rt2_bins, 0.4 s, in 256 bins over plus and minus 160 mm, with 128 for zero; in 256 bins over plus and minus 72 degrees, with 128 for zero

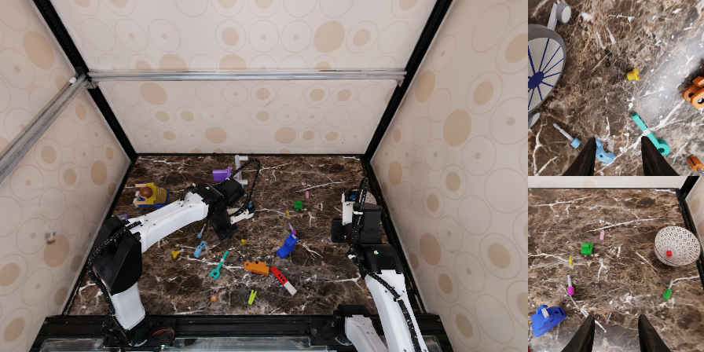R 271 -306 199, 74 0 -68, 1 -100 0, 41. L 286 61 103, 10 -8 -99, -86 -51 -4, 41. Camera -109 -58 888, 64 -1 -77, 0 -100 1

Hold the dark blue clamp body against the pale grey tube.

0 129 123 128 128 128 126 147 125 41 137 122 125 132 141
